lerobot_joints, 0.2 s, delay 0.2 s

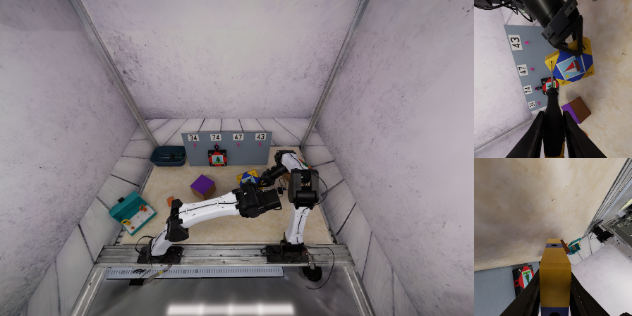R joints -1 116 89 -80 -46 111, 328 -191 129, -18 72 -67, -82 26 50, 30. L joints -78 126 131 -80 -56 21, 237 -116 263, 85 3 -53, -53 2 -85, 25. Camera -142 -67 893, 66 0 -75, 0 -100 0
{"right_j1.pos": -0.5, "right_j2.pos": 115.7, "right_j3.pos": 88.7, "right_j4.pos": -80.0, "right_j5.pos": -46.2, "right_j6.pos": 110.7, "right_grip.pos": 34, "left_j1.pos": -77.8, "left_j2.pos": 125.9, "left_j3.pos": 130.9, "left_j4.pos": -79.6, "left_j5.pos": -56.1, "left_j6.pos": 20.7, "left_grip.pos": 29}

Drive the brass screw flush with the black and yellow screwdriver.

{"right_j1.pos": -1.0, "right_j2.pos": 115.9, "right_j3.pos": 88.4, "right_j4.pos": -77.7, "right_j5.pos": -46.1, "right_j6.pos": 112.4, "right_grip.pos": 0, "left_j1.pos": -78.4, "left_j2.pos": 124.5, "left_j3.pos": 131.7, "left_j4.pos": -85.5, "left_j5.pos": -55.3, "left_j6.pos": 17.4, "left_grip.pos": 0}
